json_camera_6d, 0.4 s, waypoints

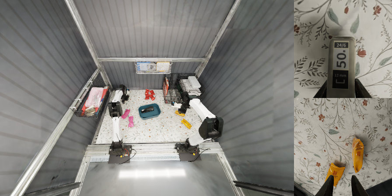R 340 139 843, -1 55 83, 51 -72 48, 26. L -270 18 1072, 5 40 92, 93 32 -19, 36. Camera 882, 0 -63 -78
{"right": {"position": [0.340, 0.139, 0.843], "rotation": [-0.863, -0.426, 0.272, 0.505, -0.718, 0.479], "gripper": 0.026}, "left": {"position": [-0.270, 0.018, 1.072], "rotation": [0.365, -0.862, 0.352, 0.930, 0.317, -0.188], "gripper": 0.036}}

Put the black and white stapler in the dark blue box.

{"right": {"position": [0.340, 0.139, 0.843], "rotation": [-0.863, -0.426, 0.271, 0.505, -0.718, 0.479], "gripper": 0.026}, "left": {"position": [-0.222, -0.040, 0.946], "rotation": [0.495, -0.846, 0.196, 0.861, 0.448, -0.240], "gripper": 0.025}}
